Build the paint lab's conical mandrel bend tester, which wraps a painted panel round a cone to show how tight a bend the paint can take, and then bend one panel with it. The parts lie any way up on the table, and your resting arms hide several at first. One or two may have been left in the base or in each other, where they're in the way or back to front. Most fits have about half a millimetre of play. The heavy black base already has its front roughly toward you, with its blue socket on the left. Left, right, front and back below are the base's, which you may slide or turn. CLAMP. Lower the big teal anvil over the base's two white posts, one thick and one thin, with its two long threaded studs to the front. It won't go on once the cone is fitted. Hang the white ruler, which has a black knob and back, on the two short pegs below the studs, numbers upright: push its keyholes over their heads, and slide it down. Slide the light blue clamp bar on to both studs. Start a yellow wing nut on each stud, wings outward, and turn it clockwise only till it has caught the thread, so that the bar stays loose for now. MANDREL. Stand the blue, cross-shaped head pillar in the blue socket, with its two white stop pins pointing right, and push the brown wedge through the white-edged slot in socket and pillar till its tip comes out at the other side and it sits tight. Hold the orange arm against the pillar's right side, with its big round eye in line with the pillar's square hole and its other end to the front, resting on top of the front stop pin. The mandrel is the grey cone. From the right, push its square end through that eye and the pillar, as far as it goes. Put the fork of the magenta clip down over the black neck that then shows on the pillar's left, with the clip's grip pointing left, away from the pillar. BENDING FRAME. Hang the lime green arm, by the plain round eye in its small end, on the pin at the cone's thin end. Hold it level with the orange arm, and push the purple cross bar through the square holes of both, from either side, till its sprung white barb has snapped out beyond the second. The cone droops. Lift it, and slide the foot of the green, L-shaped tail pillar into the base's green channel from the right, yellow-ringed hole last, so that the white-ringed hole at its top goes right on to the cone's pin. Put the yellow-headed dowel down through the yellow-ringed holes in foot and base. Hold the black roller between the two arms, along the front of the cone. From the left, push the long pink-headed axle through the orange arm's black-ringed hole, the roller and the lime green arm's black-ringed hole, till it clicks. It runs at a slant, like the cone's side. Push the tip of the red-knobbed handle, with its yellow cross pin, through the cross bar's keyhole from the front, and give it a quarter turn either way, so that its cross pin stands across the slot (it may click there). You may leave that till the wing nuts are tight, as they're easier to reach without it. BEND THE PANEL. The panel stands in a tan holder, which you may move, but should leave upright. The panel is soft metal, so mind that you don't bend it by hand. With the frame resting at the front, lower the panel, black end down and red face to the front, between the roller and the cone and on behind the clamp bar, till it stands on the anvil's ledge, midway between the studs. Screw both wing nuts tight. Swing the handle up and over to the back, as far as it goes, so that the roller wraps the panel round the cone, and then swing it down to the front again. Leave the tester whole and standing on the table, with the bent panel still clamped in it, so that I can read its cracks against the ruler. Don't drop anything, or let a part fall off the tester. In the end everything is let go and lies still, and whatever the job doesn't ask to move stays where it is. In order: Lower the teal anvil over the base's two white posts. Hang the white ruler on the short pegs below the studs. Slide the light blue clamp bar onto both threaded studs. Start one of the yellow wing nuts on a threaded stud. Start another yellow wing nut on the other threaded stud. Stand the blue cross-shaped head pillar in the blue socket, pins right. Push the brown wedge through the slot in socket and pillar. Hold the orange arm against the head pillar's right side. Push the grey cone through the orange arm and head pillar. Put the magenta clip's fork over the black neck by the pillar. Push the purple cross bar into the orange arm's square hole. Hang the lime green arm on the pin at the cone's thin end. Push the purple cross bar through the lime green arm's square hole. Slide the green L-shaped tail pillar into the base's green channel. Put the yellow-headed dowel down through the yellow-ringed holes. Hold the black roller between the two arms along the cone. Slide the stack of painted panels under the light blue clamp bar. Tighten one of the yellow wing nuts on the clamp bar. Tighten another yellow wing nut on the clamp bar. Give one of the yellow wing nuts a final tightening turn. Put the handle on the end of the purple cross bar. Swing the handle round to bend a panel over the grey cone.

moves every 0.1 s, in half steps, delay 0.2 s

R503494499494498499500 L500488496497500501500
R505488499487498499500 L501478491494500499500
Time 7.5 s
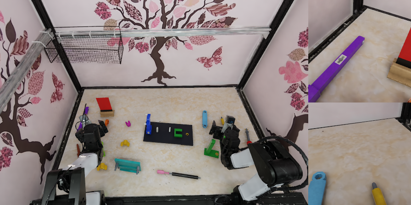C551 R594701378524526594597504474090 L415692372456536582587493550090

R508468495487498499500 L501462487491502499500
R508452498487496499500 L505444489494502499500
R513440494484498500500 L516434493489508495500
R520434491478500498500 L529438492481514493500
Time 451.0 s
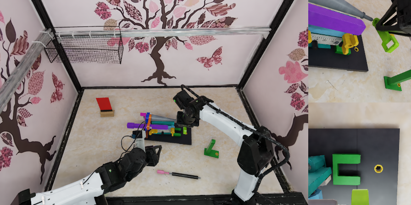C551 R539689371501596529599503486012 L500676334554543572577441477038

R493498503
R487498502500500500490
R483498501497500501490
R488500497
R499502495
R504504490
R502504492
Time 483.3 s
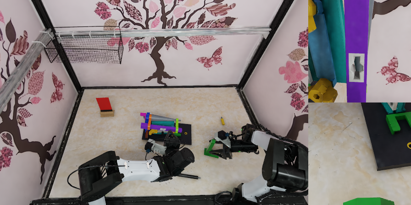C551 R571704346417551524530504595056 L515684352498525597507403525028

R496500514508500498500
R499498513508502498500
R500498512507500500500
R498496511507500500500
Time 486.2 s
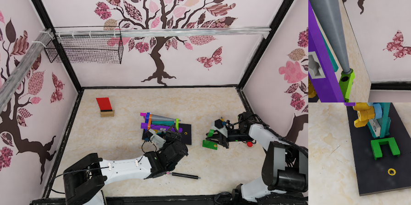C551 R566694356417550524530504595020 L517676354516530594529407525050

R464502567504496493490 L474474496503520511500
R449502579510490495490 L465460495505522508500
R465502565510494495490 L471464498504516505500
R465514561510496495490 L473464498504518505500
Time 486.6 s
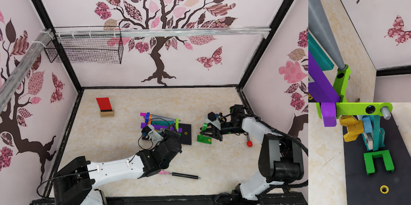C551 R559693364416551519526507596020 L515672353524532592539410521051

R456526557510494495490 L474470496505524508500
R455528555509494494490 L473476498505522508500
R455532547508494495490 L473474498506526509500
R460530543508496495490 L477478500507532511500
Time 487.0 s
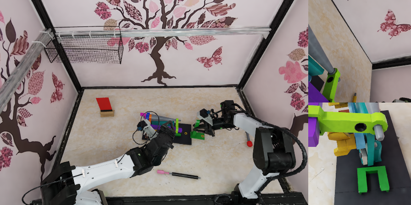C551 R551696370415550515520506598020 L511665354531530590542411515051

R465524537512498496490 L481486500508542517500
R469518532514500497490 L489490495510548518500
R484508530514502497490 L497492489512554519500
R496508526509504496490 L504496486513556522500
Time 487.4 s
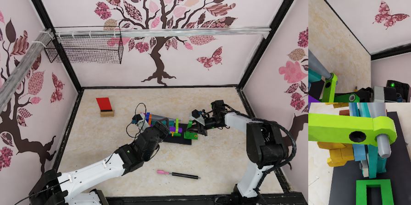C551 R544700372414550510515506599020 L507661356541530586549413507051

R502510520506504494490 L506496487514556523500
R504512516504504493490 L507496485515556521500
R504512516504504493490 L507492485518556520500
R502512515504504493490 L507484488519556519500
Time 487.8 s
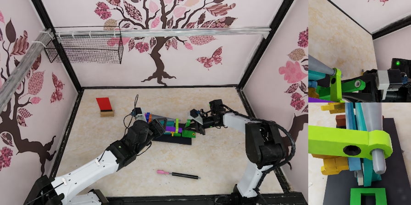C551 R542700374414549512515503599020 L506662357556534576559420492051

R502510513503502495490 L507478488520558517500
R501508510 L508472491521558515500
R500504507 L510474492524558515500
R499498506 L510480487523556516500
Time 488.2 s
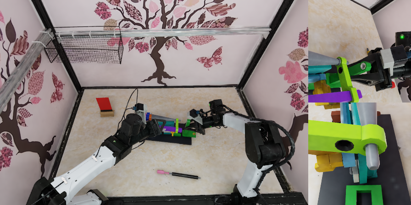C551 R543701375415551513517502599020 L505664358568539562564428474051

R499496506 L510484487522556518500
R500496504 L510484487522554518500
R500496504 L509484489520554517500
R499496502 L507488488520554517500
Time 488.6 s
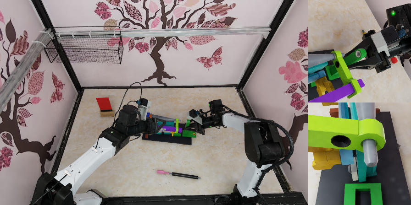C551 R543702375415551514517502599020 L505663359577543547563437454051

R500496500 L505490489519554514500
L501492487520554512500
L495496497520550517500
L491502506521546520500
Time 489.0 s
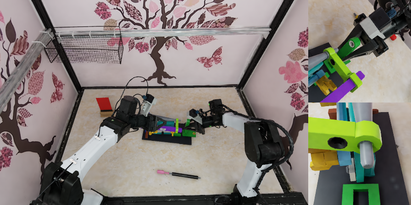C551 R543702376415551514517501599020 L507663360582549531556447436051

L492506514521546522500
L493512512520546524500
L494516506519548523500
L495518501514548523500
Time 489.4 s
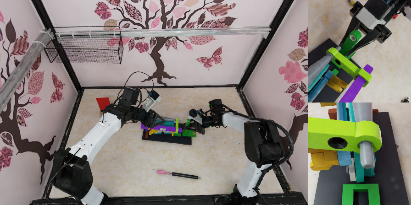C551 R543702376415551514517501599020 L507664364580557519547461421051

L493520496513550522500
L490522494511550521500
L487526487508552517500
L483528485506552518500
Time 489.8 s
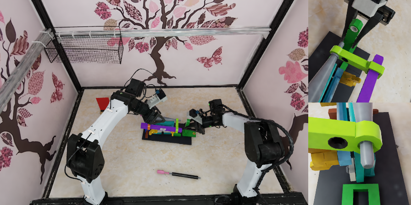C551 R543702376415551514517501599020 L509667368575566506531474408051

L479532480502552515500
L477534477498550515500
L476528474495538511500
L483518473493524507500
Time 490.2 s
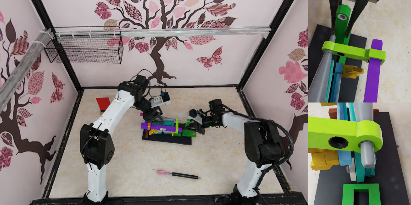C551 R543702376415551514517501599020 L509671369569572491508481402051

L492508474492514502500
L501504479493506500500
L507508485494502499500
L508512486494500499500
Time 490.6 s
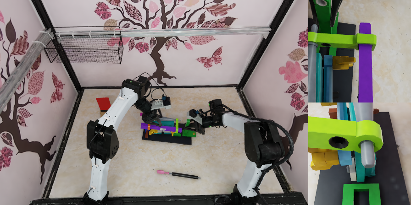C551 R543702376415551514517501599020 L508674367564575483495481402051

L511518486493500500500
L511516486493500500500
L507508488494498499500
L502506489491496499500
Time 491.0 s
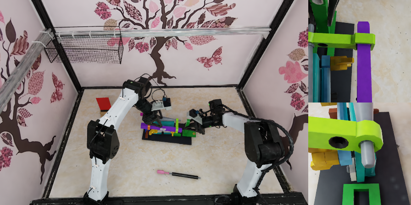C551 R543702376415551514517501599020 L509676366563575482494481402051

L499506490491496499500
L499502490491496499500
L499502490491496499500
L499500490494496499500
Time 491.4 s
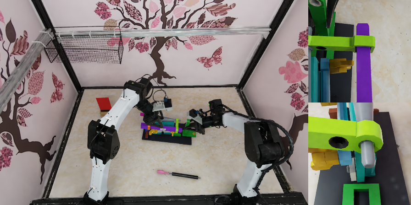C551 R543702376415551514517501599020 L510676366563575481493481402051

L501498491
L501492494
L502484497
L504482498
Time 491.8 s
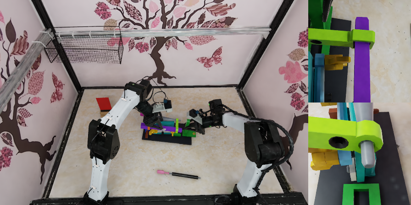C551 R543702376415551514517501599020 L509679365562575479496477403051

L502482497
L502486497
L501492498
hold
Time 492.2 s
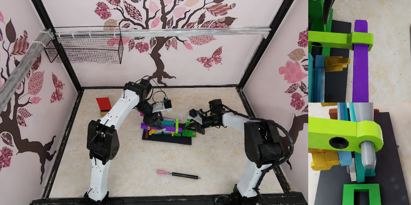C551 R543702375415551514517501599020 L509677365563575480496478403051

hold
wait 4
L516516505503498499500
L531528510505496499500
L536538503503496499500
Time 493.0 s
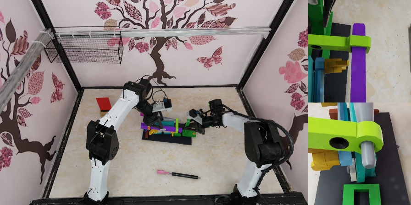C551 R543701375415551514517501599020 L510676365564574481495479402051

L537534497
L528528496503500499500
L518514502
L513510501
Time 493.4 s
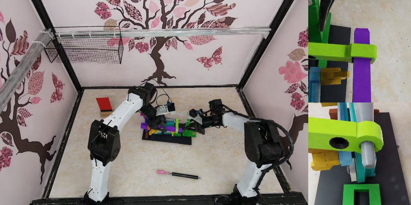C551 R543701375415551514517501599020 L514683364564574480496477403051

L512512500
L512516496
L514512497
L512510496503500502500
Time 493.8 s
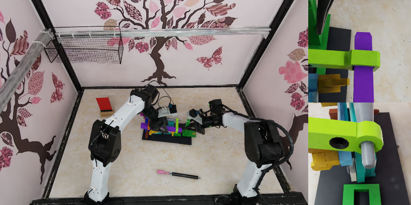C551 R543701375415551514517501599020 L516685363564574480495478403051

L512510496
L509508496
L505508499
hold
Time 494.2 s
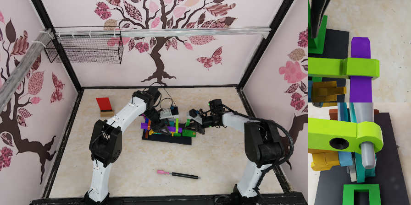C551 R543701375415551514517501599020 L518687362564574480495478403051

hold
hold
L499500502503500502460
L499500502502500504460
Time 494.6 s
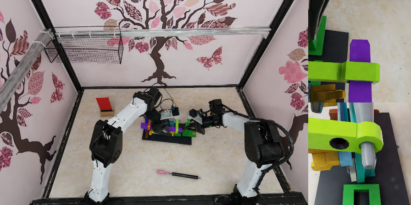C551 R543701375415551514517501599020 L519688362565574480495478403051

L499502502501500503468
L496502502501500503485
L495502501501500503486
L495502501501500503486
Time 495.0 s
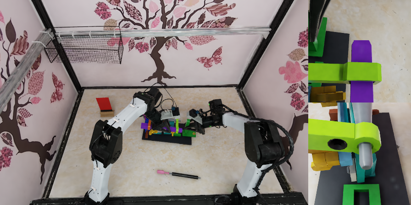C551 R543701375415551514517501599020 L519687362565574480494479402015

L495502501
L496500502
L496500502
hold
R499500502 L498494503500500496490
L499486502499502490490
R496500502 L502480501499504483490
